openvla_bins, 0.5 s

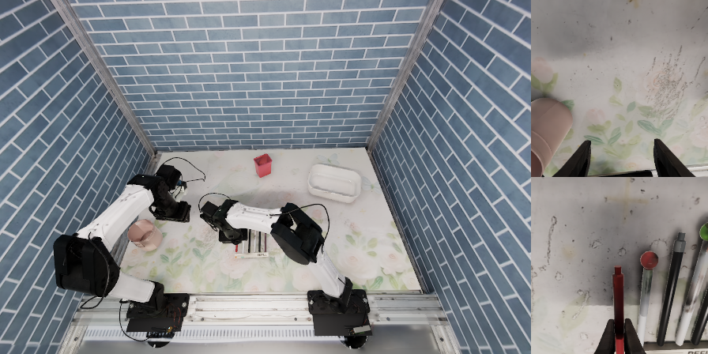R -114 244 893, 3 53 85, 100 -5 -1, 8. L -322 156 849, 5 54 84, 99 9 -11, 60. Camera 882, -3 -62 -79

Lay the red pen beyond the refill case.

128 133 134 128 128 128 5 128 128 128 128 128 128 166
